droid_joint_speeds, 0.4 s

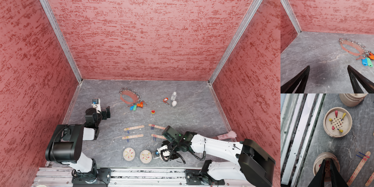R joints 52 75 33 -31 -17 -56, 109 -88 40, -5 38 -92, 94 33 8, 12. L joints 2 90 21 47 3 -4, 388 308 99, 93 -2 -37, 0 -100 7, 92. Camera -124 56 882, 63 -1 -77, 1 -100 1

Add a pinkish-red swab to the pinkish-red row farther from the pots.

[-0.10, -0.06, -0.06, 0.06, -0.14, -0.07, 1.00, 0.00, 0.00, 0.00, 0.00, 0.00, 0.00, 0.00]
